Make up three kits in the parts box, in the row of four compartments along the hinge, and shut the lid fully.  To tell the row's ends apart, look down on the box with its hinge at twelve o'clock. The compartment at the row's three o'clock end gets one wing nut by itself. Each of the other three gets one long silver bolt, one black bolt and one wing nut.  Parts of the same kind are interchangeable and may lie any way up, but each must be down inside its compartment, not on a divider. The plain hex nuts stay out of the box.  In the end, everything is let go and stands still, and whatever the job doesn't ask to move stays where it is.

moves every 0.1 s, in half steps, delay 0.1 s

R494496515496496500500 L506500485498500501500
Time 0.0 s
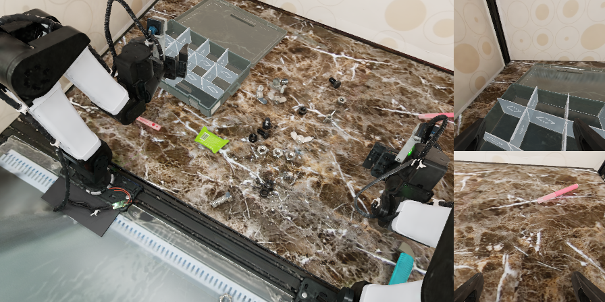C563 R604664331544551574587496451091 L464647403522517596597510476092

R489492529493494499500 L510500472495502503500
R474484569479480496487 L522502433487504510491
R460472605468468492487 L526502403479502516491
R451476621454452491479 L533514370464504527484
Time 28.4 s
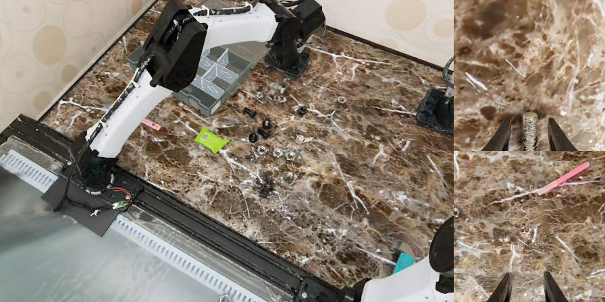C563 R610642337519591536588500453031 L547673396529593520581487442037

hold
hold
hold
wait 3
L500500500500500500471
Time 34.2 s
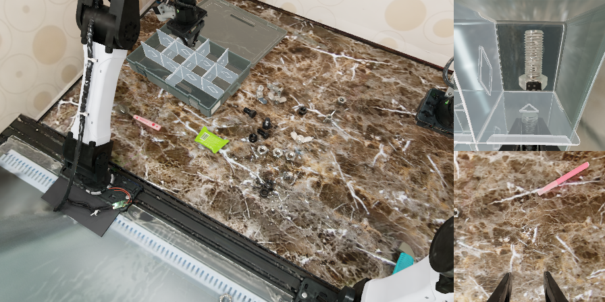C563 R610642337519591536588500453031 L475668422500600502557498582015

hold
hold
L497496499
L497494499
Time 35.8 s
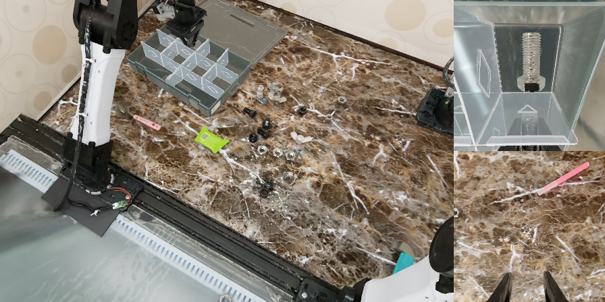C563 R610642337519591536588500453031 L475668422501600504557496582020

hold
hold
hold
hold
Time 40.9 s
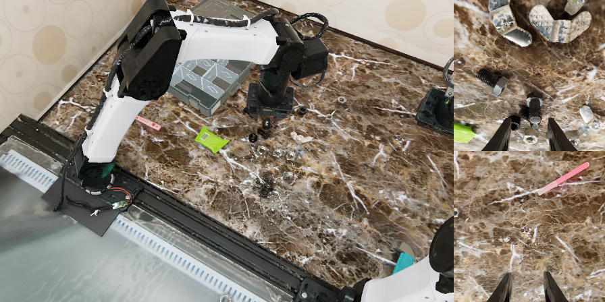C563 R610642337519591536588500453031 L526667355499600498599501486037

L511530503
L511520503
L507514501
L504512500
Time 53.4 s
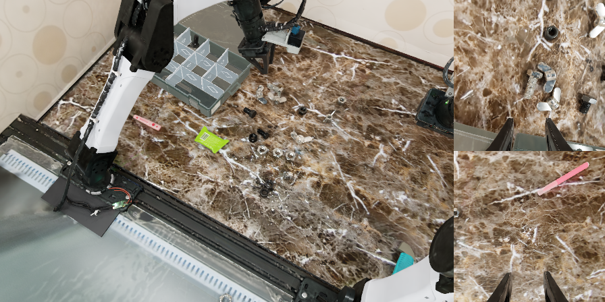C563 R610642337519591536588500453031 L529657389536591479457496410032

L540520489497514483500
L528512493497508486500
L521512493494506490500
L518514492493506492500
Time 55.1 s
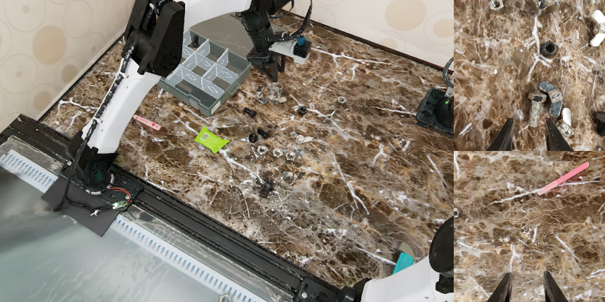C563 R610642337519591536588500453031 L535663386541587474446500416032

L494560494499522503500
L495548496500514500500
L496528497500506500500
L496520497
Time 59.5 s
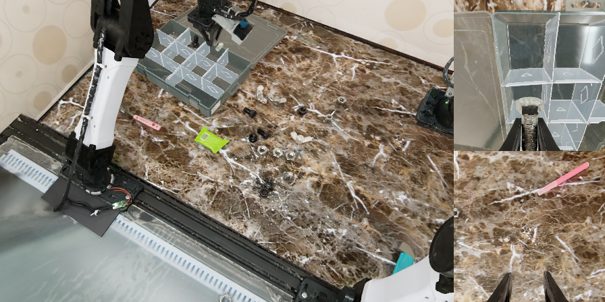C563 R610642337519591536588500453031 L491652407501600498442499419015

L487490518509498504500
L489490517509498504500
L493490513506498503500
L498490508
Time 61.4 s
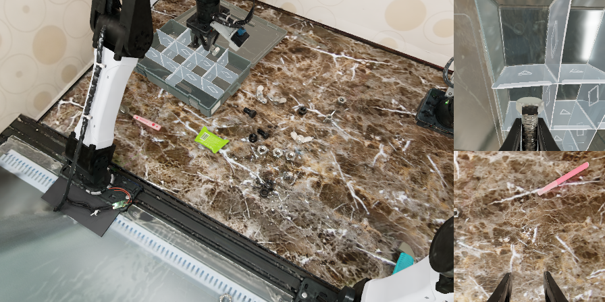C563 R610642337519591536588500453031 L489659408496600498442496418015

L511540517510500492500
L510532515510500492500
L510516515510500492500
L508512510506500494500
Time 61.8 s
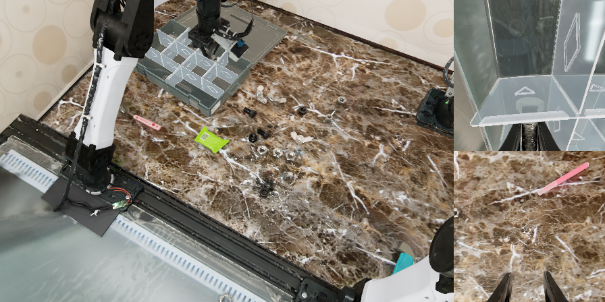C563 R610642337519591536588500453031 L489667409497600499442497418015

L507502508506500494500
L503500505504500495500
hold
hold
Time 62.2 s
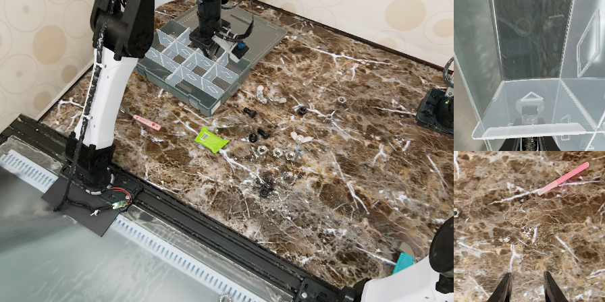C563 R610642337519591536588500453031 L490669410498600501442500418015

L500496500
L500496500
L500492500
L504488503
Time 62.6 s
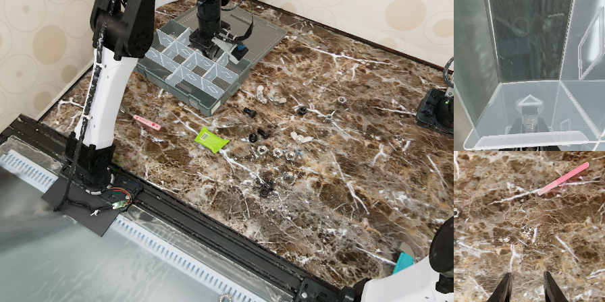C563 R610642337519591536588500453031 L489670410498600501442499418015

L504488503
L503488501
L502488499
L502492499
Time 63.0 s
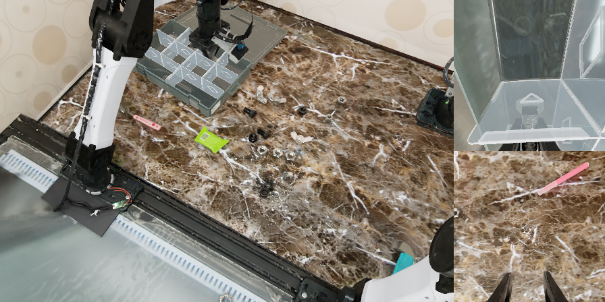C563 R610642337519591536588500453031 L490669410499600502442501418015

hold
hold
hold
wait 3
L500502500498500501514
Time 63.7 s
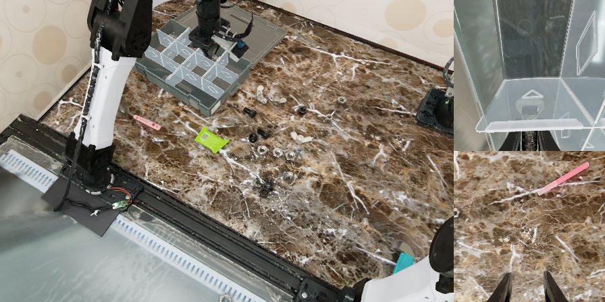C563 R610642337519591536588500453031 L490668410499600502442501418015

L500502500498500501507
hold
hold
hold
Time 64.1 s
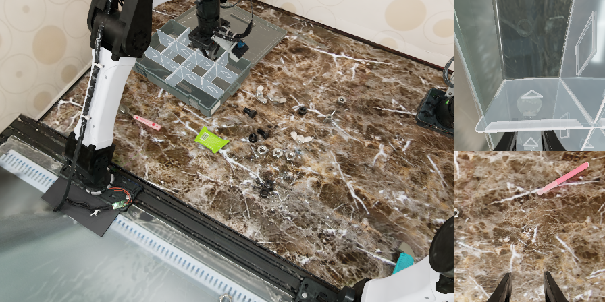C563 R610642337519591536588500453031 L490668410499600502442501418022

hold
hold
L500494500
L499482498
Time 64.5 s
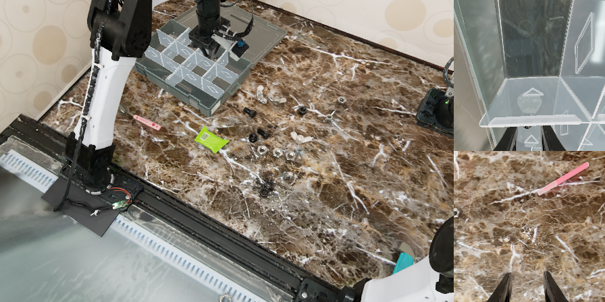C563 R610642337519591536588500453031 L490667410500600502442502418022

L499448498
L498418497
L505406481496500500500
L507412459491502500500
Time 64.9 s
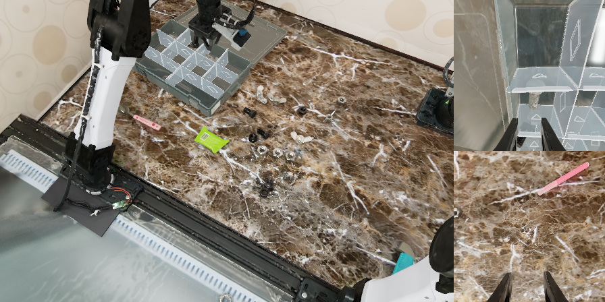C563 R610642337519591536588500453031 L491657412502600505443505418022

L519446423485504502506
L535464398484504500506
L558486374484506495510
L569496365488506491507
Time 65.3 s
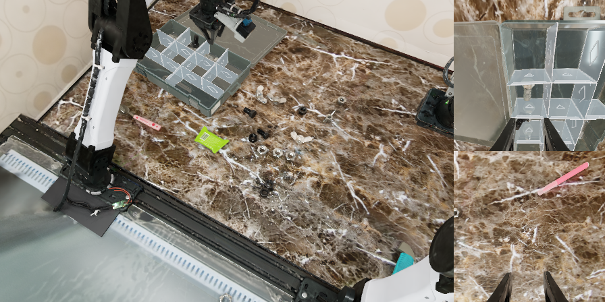C563 R610642337519591536588500453031 L494648404502600500441501419029

L574518370490504485507
L580538380492502482500
L576550398497500481500
L575552413498498480500
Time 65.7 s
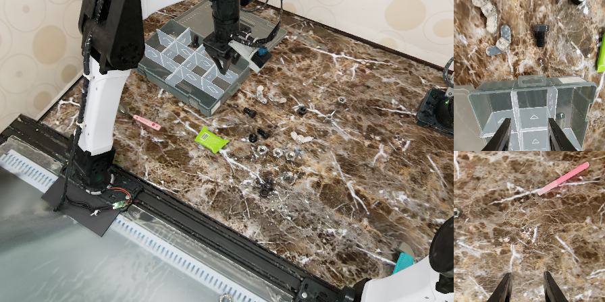C563 R610642337519591536588500453031 L503652381504600491436496423037

L567540435501496481500
L560530451502496483500
L546518468503496485500
L535510476505496488500
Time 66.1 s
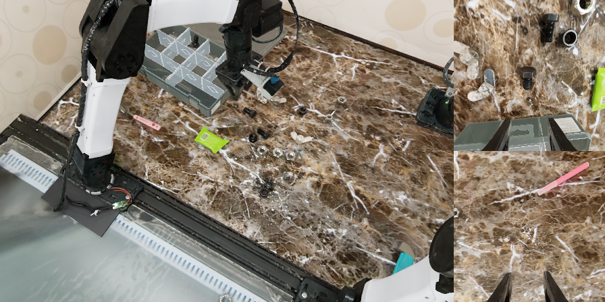C563 R610642337519591536588500453031 L511660370507599489435496424037

L522502486504496491500
L516496491502496492500
L510492492503498494500
L509494491502500495500
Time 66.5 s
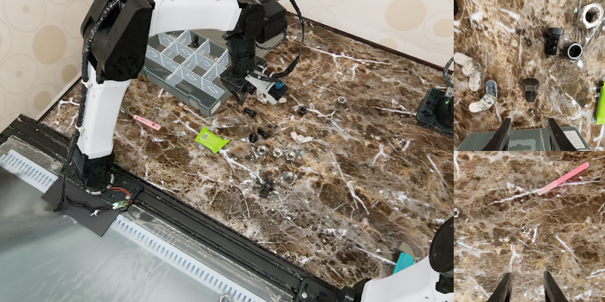C563 R610642337519591536588500453031 L513662368510599489436498423037

L507494492
L507494492
L507494492
L505496493
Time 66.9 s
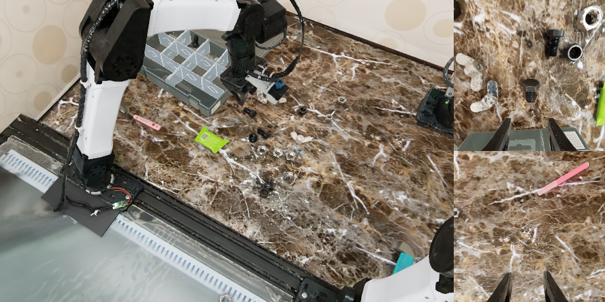C563 R610642337519591536588500453031 L514661368511599490437499423037

L503498496
hold
hold
hold
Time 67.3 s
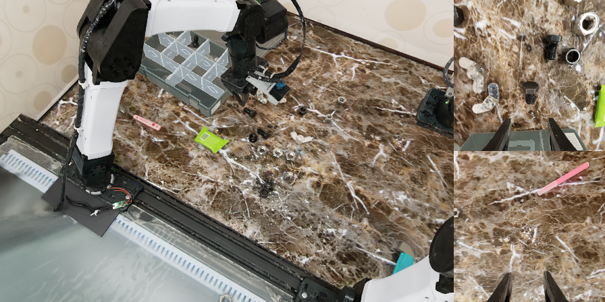C563 R610642337519591536588500453031 L514661367512599490436500423037

L498514501
L498528501
L498548501
L501560502500502500500
L503562505
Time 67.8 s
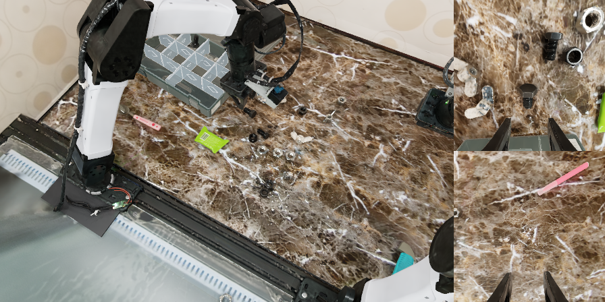C563 R610642337519591536588500453031 L513665367512599490436500423037

L506560506
L506552506
L503548505
L500540504
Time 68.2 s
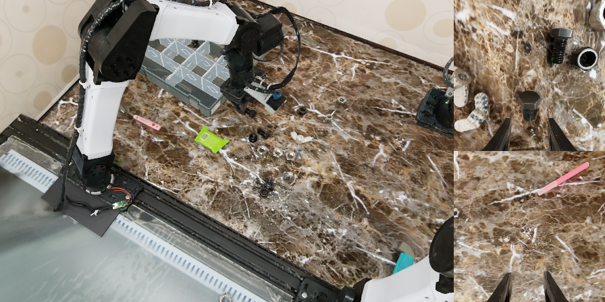C563 R610642337519591536588500453031 L514670367514599491436502423037

L499532503
L497528502
L495528498496502505500
L493528499497502506500
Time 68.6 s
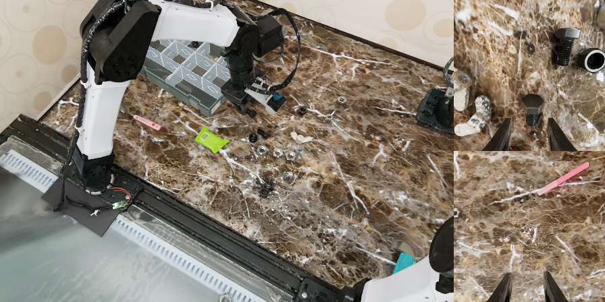C563 R610642337519591536588500453031 L515671367515599492436503423037

L493528499497502506500
L495524498498502505500
L496514500
L498504501
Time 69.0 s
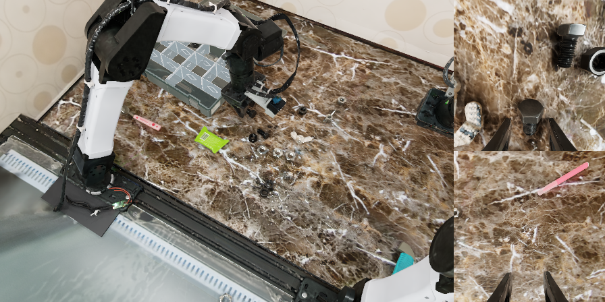C563 R610642337519591536588500453031 L514674367512599490436500423037

hold
hold
L498500501500502500471
L498500501500500500471
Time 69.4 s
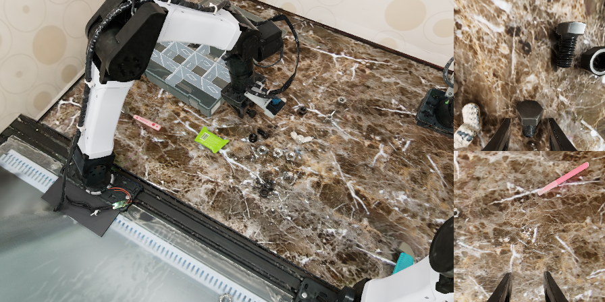C563 R610642337519591536588500453031 L514674367512599490436500423030

L498500501500500500485
L500500500500500500495
L500500500500500500495
L500500500500500500495
L500486500
L500470500
L498428501501494502490
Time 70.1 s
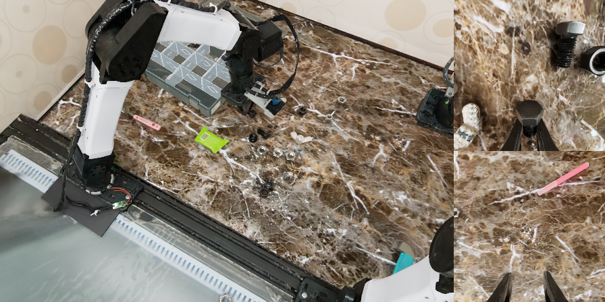C563 R610642337519591536588500453031 L514674367512599490435500424013

L500386504501488502490
L491356521504472503504
L474344531503456505500
L440360552501438511490
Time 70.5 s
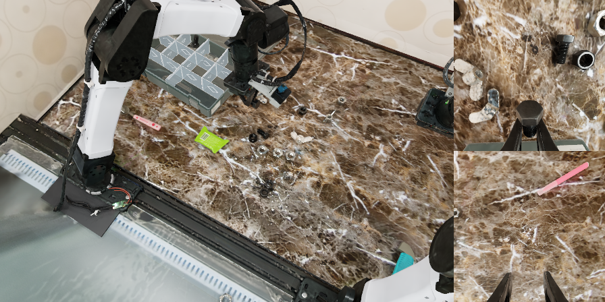C563 R610642337519591536588500453031 L516663369512599491439500421013

L412382572501426513490
L389420589500414516504
L382444597503406517500
L385460603506400515500
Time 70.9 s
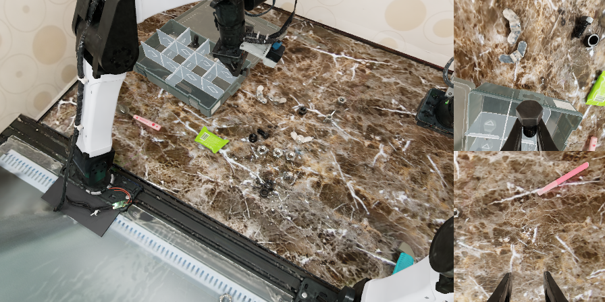C563 R610642337519591536588500453031 L505650381509599494471497405013

L394466605509398511490
L398478609512398509490
L400490613514396508504
L398506616513398507500
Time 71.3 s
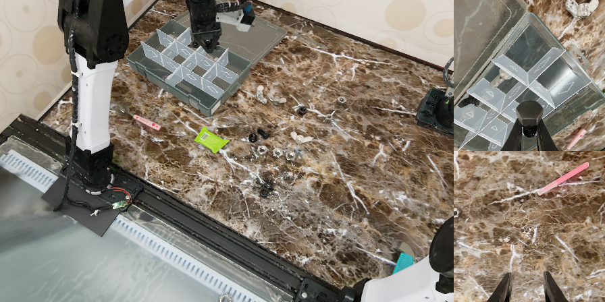C563 R610642337519591536588500453031 L488647398505600500520499402013

L396516622513398507500
L402516621514408504490
L412512618517418502490
L428506597516438500504
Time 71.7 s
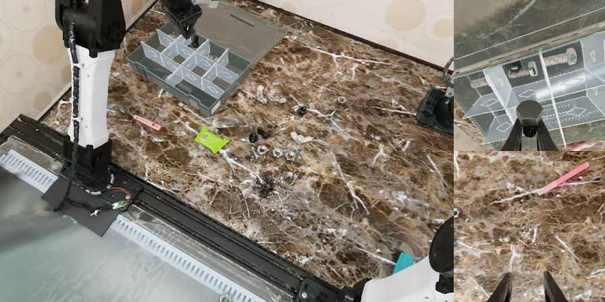C563 R610642337519591536588500453031 L472652415500600503563502422013

L441502583514452501500
L459496562512468500500
L472492548510478501490
L482488529508486502490
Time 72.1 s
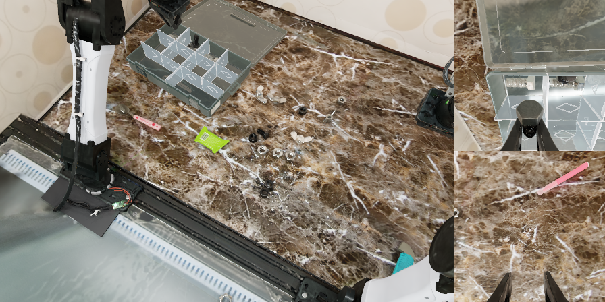C563 R610642337519591536588500453031 L463655426499600506579504438013

L487484518508490502504
L489484513505492502500
L488486511505492502500
L488484511505492502490
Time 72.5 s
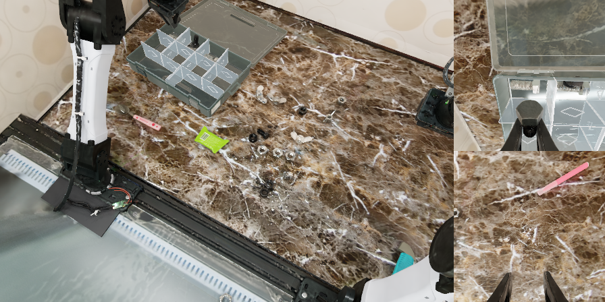C563 R610642337519591536588500453031 L463655427499600507580505440013

L488486511505492502490
L490486510505494502504
L492490507504496503500
L497492504
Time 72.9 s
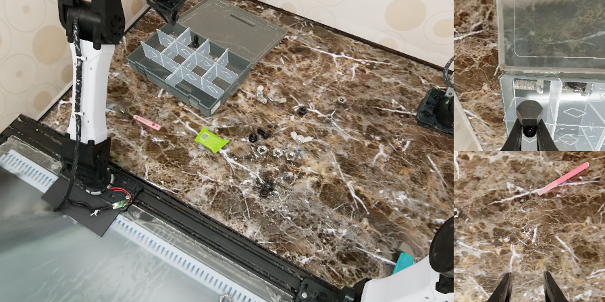C563 R610642337519591536588500453031 L462654429499600508581506442013

L498494501503500501490
hold
L501502497500500500504
hold
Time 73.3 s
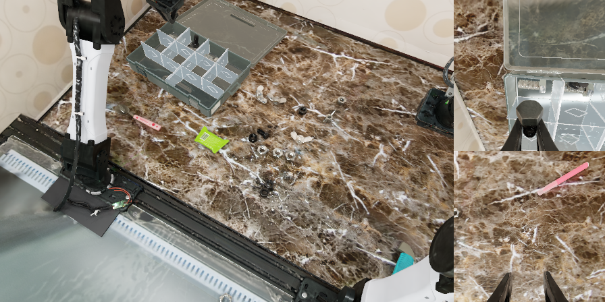C563 R610642337519591536588500453031 L461653429498600509582507443013

hold
L498516501500500500490
L498526505
L498544508502500499504
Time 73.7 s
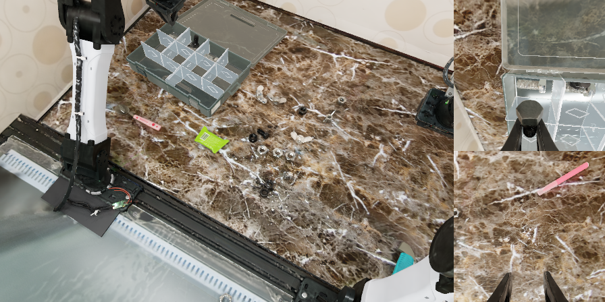C563 R610642337519591536588500453031 L461655428498600508582507443013

L500558512
L500558512
L502550515506500499490
L503532519508500498490
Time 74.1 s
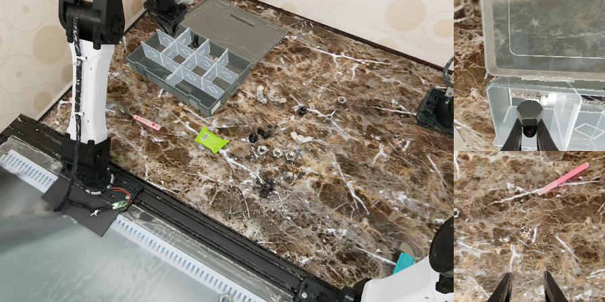C563 R610642337519591536588500453031 L460664427497600506582506443013

L503522517508500498504
L502514512
L500508509
L501502506502502499490
